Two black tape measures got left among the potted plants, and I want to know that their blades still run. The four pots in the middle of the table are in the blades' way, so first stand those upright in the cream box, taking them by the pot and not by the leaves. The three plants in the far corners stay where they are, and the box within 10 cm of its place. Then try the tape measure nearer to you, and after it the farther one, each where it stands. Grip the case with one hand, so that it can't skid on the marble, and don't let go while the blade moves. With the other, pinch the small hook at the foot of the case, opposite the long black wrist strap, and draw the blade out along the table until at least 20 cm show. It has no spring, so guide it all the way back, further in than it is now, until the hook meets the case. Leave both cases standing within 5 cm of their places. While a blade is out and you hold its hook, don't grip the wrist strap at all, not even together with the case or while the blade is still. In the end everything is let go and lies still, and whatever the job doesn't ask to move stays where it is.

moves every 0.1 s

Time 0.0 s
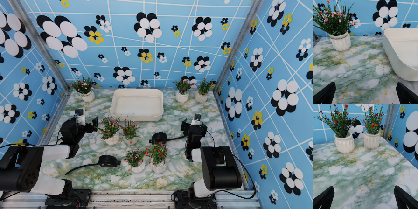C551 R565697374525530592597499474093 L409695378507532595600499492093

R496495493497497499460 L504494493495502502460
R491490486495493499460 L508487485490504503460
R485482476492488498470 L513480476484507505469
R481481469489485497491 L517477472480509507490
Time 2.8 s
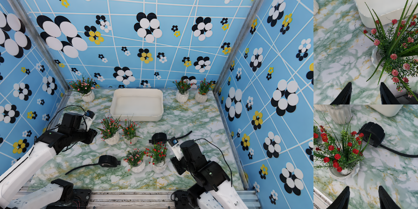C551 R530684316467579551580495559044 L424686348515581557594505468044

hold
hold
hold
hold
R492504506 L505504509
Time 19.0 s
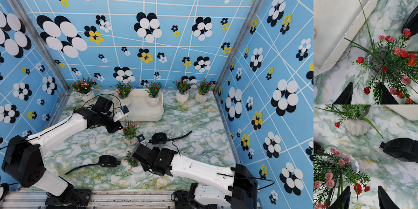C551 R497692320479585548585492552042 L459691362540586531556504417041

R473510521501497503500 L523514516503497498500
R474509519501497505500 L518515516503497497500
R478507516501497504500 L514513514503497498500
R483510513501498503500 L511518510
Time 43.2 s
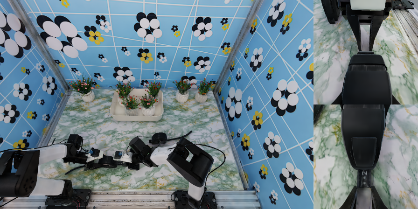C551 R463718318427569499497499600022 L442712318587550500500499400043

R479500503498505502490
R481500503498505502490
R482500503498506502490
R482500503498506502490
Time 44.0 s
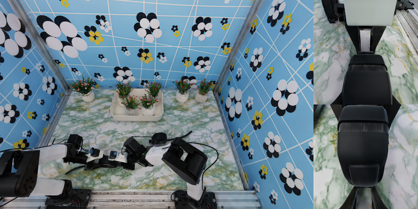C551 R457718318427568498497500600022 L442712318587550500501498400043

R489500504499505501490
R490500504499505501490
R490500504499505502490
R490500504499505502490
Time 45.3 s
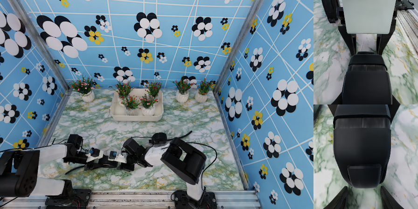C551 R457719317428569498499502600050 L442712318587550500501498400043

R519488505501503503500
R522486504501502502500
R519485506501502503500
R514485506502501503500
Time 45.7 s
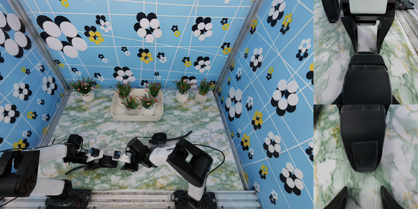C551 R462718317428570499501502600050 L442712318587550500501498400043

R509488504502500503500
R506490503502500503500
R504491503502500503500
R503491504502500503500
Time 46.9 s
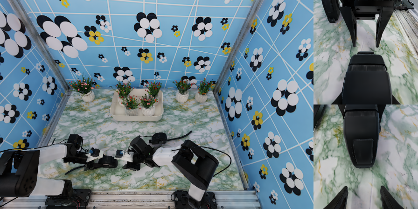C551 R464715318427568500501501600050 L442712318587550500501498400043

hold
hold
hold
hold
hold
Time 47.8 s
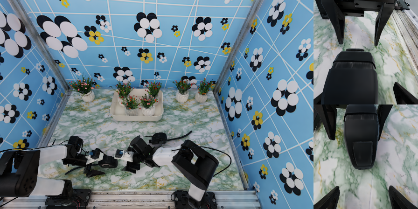C551 R464715318426567500501500600076 L442714314586551496500492400085

L500495515508500499500
L500495515508500499500
L500496514507500499500
L500497510505500499500
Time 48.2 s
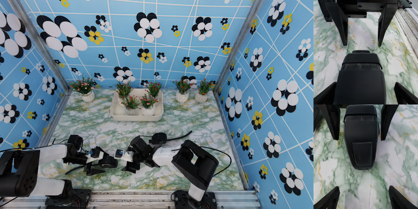C551 R464715318426567500501500600076 L442713317586551498499497400087

R508495500 L498488505
R516488500499499501500 L495479502
R527479501 L493464500
R533469502500498503500 L492455496498499500500
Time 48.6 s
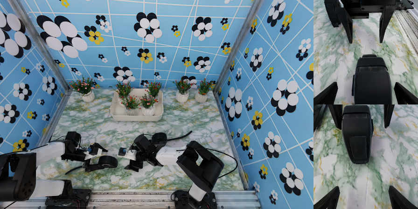C551 R469711320425566502502500600076 L441706320586551501499503400087

R539464506500497504500 L501447494496498502500
R544465509498495503500 L509444493493498503500
R549468513497494502500 L528461504491497505500
R549468514496492502500 L542481516489496506500
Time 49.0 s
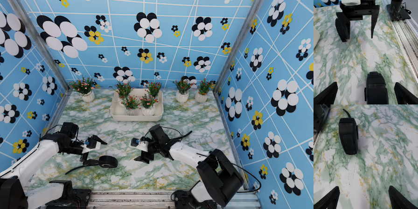C551 R483700329422562505505499600076 L446690322585553500496507400087

R546463515497491504500 L550501528489493507500
R545460514497490505500 L551505543493489508500
R547467513497490505500 L551509554497487508500
R549475513496489506500 L552511557501487507500
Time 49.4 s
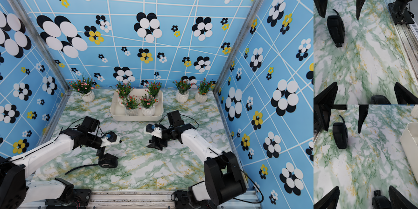C551 R499688342419558506504495600076 L463693329580560494496496400087

R549495511494489506500 L549520555503487506500
R548507509493489506500 L547525550504488505500
R540514504493489507500 L541527545504490504500
R533514503495490507500 L537525542505491503500
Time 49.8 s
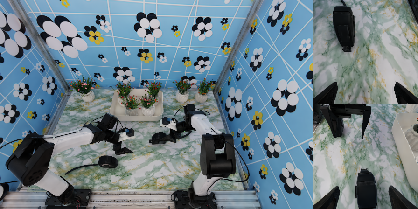C551 R516692352417556500499498600076 L477704339575566497502493400087

R524510500497491507500 L530519537506492502500
R519507499497493507500 L526515531506493501500
R512501497497495506500 L520510525506494500500
R508499496496496505500 L516506521505495500500
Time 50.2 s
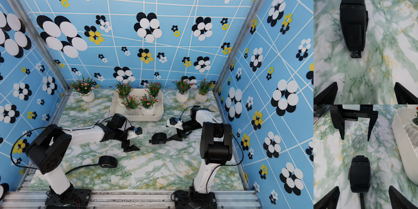C551 R524698355416554497494496600076 L484711346573568500505495400087

R503495493495497505500 L510502516504496500500
R499493492494498504500 L507498513504497499500
R498493491493499504500 L504497510503497499500
R497493491493500503500 L504497509503497499500
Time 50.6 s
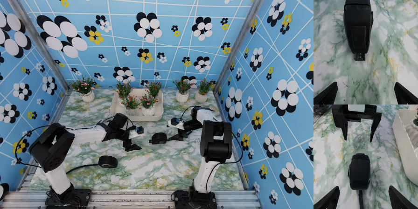C551 R525698355415553496492494600076 L486712347573568502506496400087

R497493492493500503500 L503498508502497499500
R497493492493500503500 L503498508503497499500
R497494492493500503500 L503498507
R498496493494500502500 L502499505
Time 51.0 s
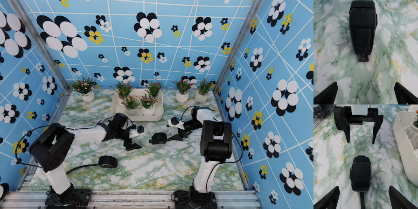C551 R525697354414551495492497600076 L486711349573568505508498400087

R499498494495500501500 L501500502
R499499496497500500500
R500499498
hold
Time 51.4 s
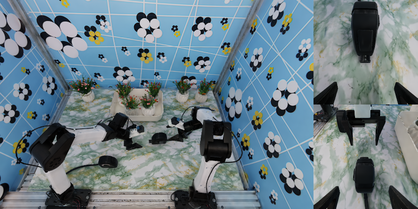C551 R524696353414550493492501600076 L486711350573568506509499400087

hold
hold
hold
R494509500 L510506500499501501460
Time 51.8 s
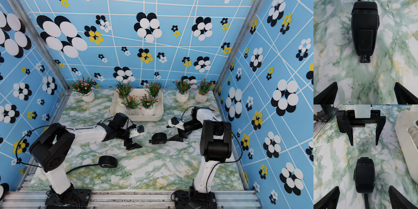C551 R524696353414550493492501600076 L487711349573568506509499400078

R488518500 L520512501499501501460
R484527499 L524515502500501500477
R481530499500501500500 L520513503
R483528501 L514509505
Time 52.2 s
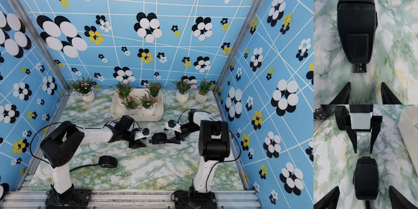C551 R520703352414551492492502600076 L493717348573569503507497400047

R486524504 L512504508
R490517505 L509501507
R491515504 L505500505
R492513502 L502499504
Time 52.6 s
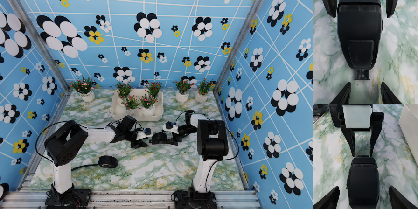C551 R518707353414551494493500600076 L495718350573568504507498400047

R491514500 L501499503
R491513499 L501499502
R492513499 L501499502
R492513499 L501499502
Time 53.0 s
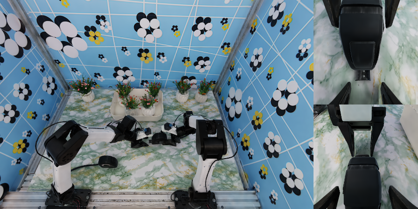C551 R516710353414551494493500600076 L496718350573568505508499400047

R493511499
R494508499
R495506499
R496505499
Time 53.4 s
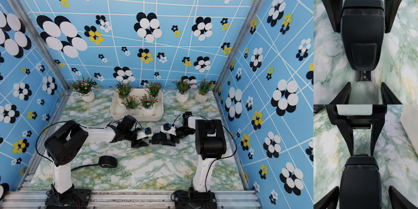C551 R516711353414551494493500600076 L496717350573568505508499400047

R496505498
R497504498
R499502499
hold
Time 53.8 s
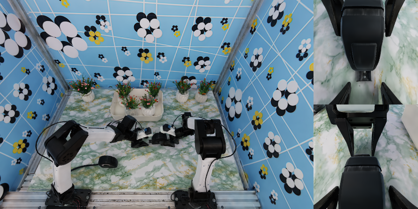C551 R515712353414551494493500600076 L496717350573568505508499400047

hold
hold
hold
R500500500500500500460 L500502500
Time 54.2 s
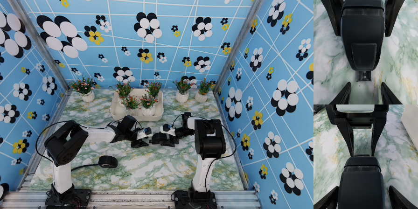C551 R515712353414550494493500600067 L496717350573568505508499400047

R500500500500500500460 L501503500
R500500500500500500460 L502504500
R500500501501500500460 L502503501
R500500501501500500460 L503502501
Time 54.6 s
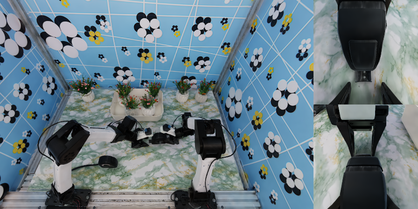C551 R515712352414550494493501600042 L496719350573568505508499400047

R500500501501500500460 L503502501
L502501501
L502501500
hold
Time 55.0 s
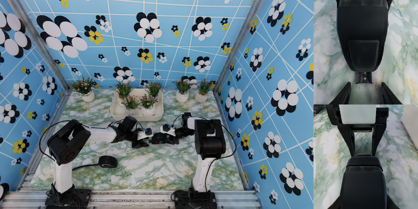C551 R515712352414550494493501600042 L496720350573568505508499400047

hold
hold
hold
L500499500500501500460
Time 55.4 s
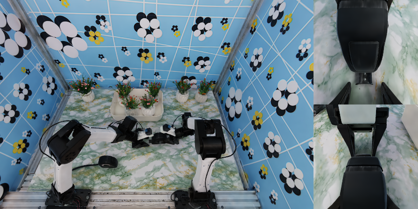C551 R515712352414550494493501600042 L497719351573568505508499400037

L500500500500500500460
L500500499499501500473
L500500497499501500478
L500500497499501500478
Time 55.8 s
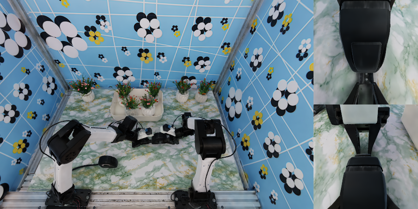C551 R515712352414550494493501600042 L497719351573568506508500400022

L500500497499501500478
L490500497
L480500496
L465500494
L452500491
L443500490
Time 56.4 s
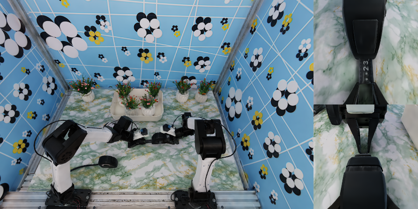C551 R515712352414550494493501600042 L489719350574567505507500400022

L441499491
L442499491
L442499491
L441499491
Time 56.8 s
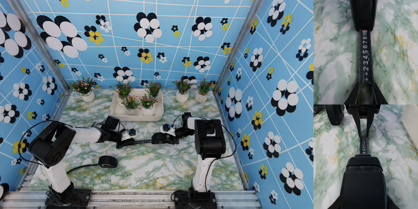C551 R515712352414550494494501600042 L475719349574567504507499400022

L441498491
L442498491
L443498491
L449498492
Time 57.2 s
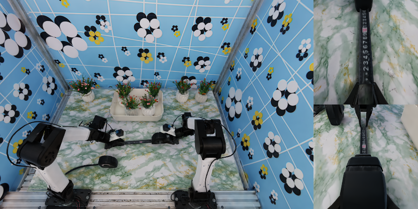C551 R515712352414550494494501600042 L457720348575567503506499400022

L454497492
L463497493
L470497493
L480497494
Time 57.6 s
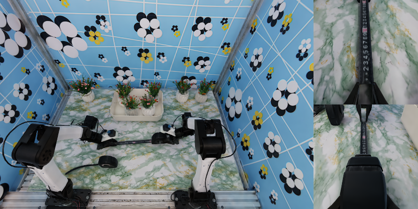C551 R515712352414550494494501600042 L449720347575566503506499400022

L487497494
L490496496
L491496496
L491496496
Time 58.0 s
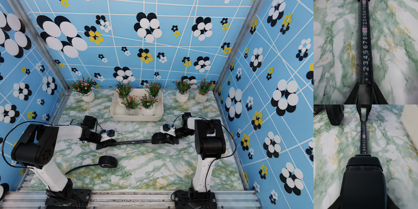C551 R515712352414550494494501600042 L447719347575566503506499400022

L491497496
L493497496
L496499498
hold
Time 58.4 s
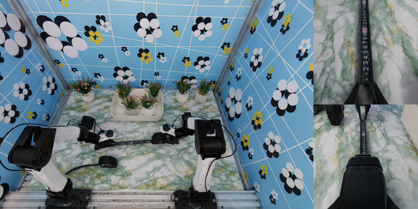C551 R515712352414550494494501600042 L445719346574567504507499400022

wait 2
L511500501
L522500502
L534501502
L543501504
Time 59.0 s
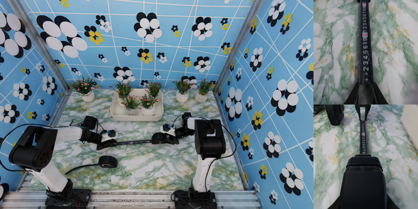C551 R515712352414550494494501600042 L450718347574568504507499400022

L547501505
L549502505
L550502505
L552503506
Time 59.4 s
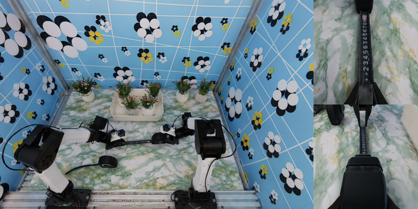C551 R515712352413550494493500600042 L462718347573569505508499400022

L552503506
L553503506
L553503505
L554503505
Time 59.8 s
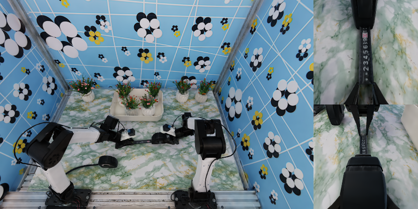C551 R515712352413550494493500600042 L475719349572569505508499400022

L554503505
L553503504
L541503503
L538503502
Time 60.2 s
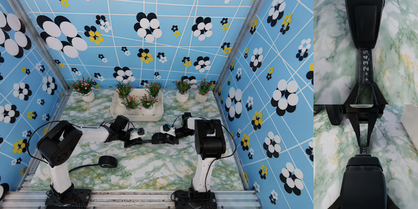C551 R515712352413550494493500600042 L486719350572569505508499400022

L536503501
L534503501
L531503501
L529503501
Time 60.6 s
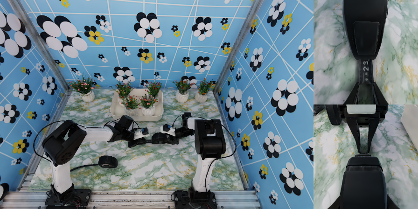C551 R515712352413550494493500600042 L492719351572569505508499400022

L529503500
L528502500
L526502500
L526502500
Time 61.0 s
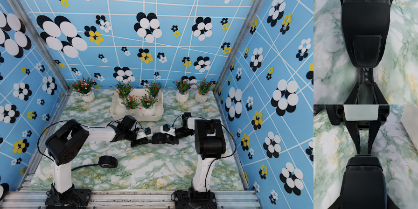C551 R515712352413550494493500600042 L495719351572570505508499400022

L526502500
L527502500
L524502499
L521502499
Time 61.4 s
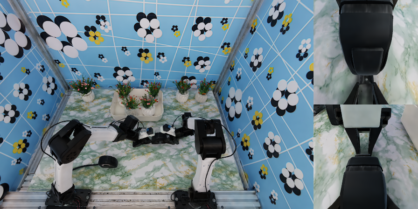C551 R515712352413550494493500600042 L497719351572570505508499400022

L518502499
L518502499
L518502499
L515502498
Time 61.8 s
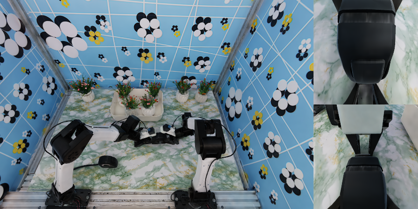C551 R515712352413550494493500600042 L500719352572569505508499400022

L509502498
L506501498
L506501498
L503502497500501499528
L500501497500501499528
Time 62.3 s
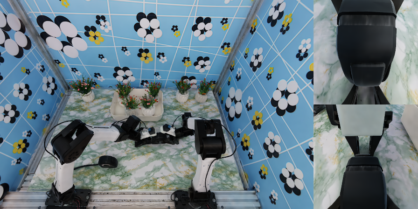C551 R515712352413550494493500600042 L500719352572569506509499400036

L499502498500501499524
L500502493
L493499492499503499500
L487497491499503499500
L480495491499503499500
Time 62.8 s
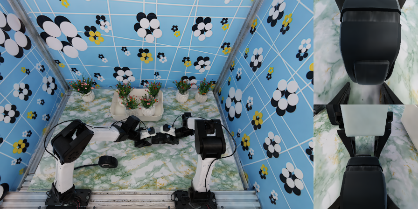C551 R515712352414550494493500600042 L500720352572569506509499400049

L476491492
L475489494
L477488497
L483490496
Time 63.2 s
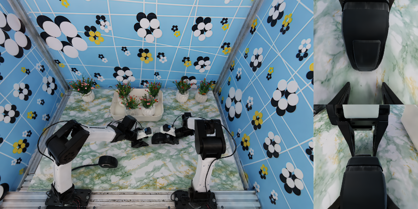C551 R515712352414550494493500600042 L496719351573568506509499400049

L488493495
L490495495
L490496495
L490496495
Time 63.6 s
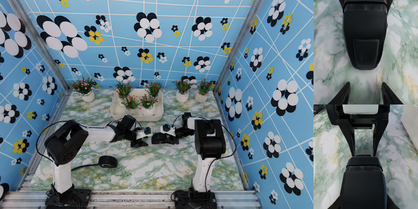C551 R515712352414550494493500600042 L495718351573568505508499400049

L490496496
L492496497
L495496499
L497499498
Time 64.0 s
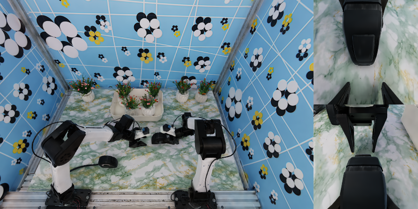C551 R515712352414550494493500600042 L493717350573568505507499400049

L499501498
hold
hold
hold
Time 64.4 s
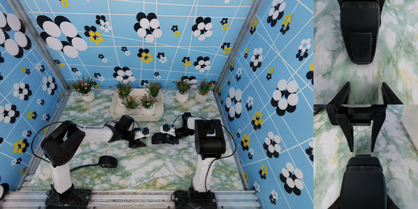C551 R515712352414550494493500600042 L492717350573568504507499400049

R500500500500500500540 L500500501500499500539
R500500500500500500540 L500500501500499500539
R500500500500500500540 L500500501500499500521
R499499499499500502509
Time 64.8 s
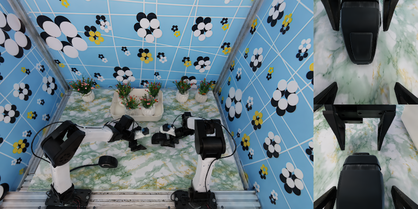C551 R515713353415552495493499600085 L492717350573568504507499400087

R499498498
R499498498
R499498498
R499498498
R503490498 L495493501
R508483499 L490486500
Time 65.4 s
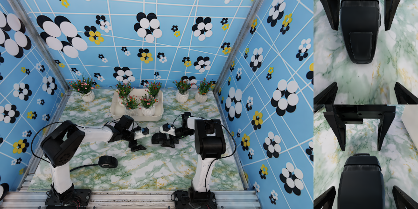C551 R515712353414551494493500600088 L492716350573568504507499400087

R513472499499500499500 L483476500500500499500
R518464500500500497500 L478471498500500498500
R522458498501500494500 L476471495499502497500
R523459496501500491500 L476474491498503497500
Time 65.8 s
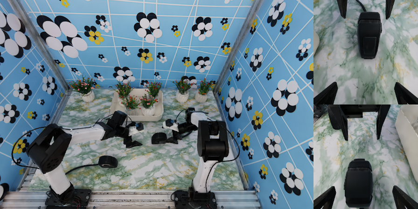C551 R519701355415552495494499600088 L485706352575565508510501401087

R522467493499499490500 L480479490498504497500
R520474491498499489500 L483483489497504497500
R517483491497499491500 L488489489497504498500
R514487491498499492500 L491493490497504498500
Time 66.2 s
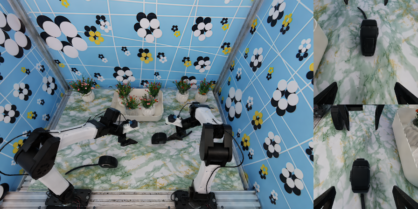C551 R523693355419558495494499600088 L480699351577563508510500401087

R511492492498499494500 L495497491498503499500
R509496494499499495500 L497500493498503500500
R507497495500500496500 L499501494498503500500
R507498496501500496500 L499501495498503500500
